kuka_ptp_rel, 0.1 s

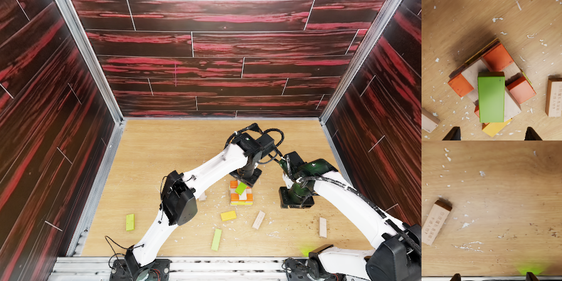R joints 21 75 59 -74 0 22, 189 -227 127, 0 0 -100, 1 -100 0, 48. L joints -54 132 133 -85 -1 -16, 282 -68 145, 9 -7 -99, -60 -80 0, 49. Camera -109 62 881, 62 0 -78, 0 -100 0

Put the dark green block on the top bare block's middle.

R: GRIP(49.8)
L: PTP_REL {A1 0.94, A2 -3.46, A3 -5.46, A4 1.58, A5 0.12, A6 1.04}
L: GRIP(50.1)
